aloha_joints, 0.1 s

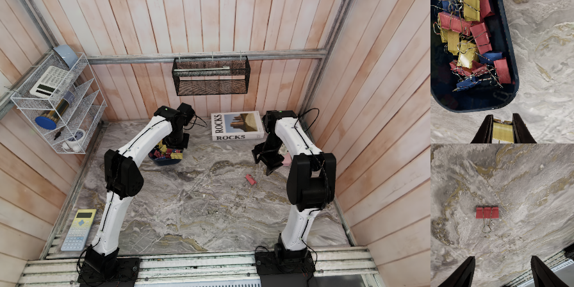R joints 2 105 91 -81 -8 62, 318 -269 137, -11 14 -98, -87 -49 2, 62. L joints -30 137 137 -81 -14 -21, 448 90 123, 24 14 -96, -11 -98 -17, 20. Camera -142 -72 857, 64 -1 -77, -4 -100 -2
[-0.523, 2.396, 2.386, -1.415, -0.240, -0.375, 0.22, 0.041, 1.835, 1.596, -1.422, -0.131, 1.080, 0.70]

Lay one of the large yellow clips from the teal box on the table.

[-0.599, 2.296, 2.239, -1.289, -0.218, -0.314, 0.08, 0.041, 1.835, 1.596, -1.422, -0.131, 1.080, 0.70]
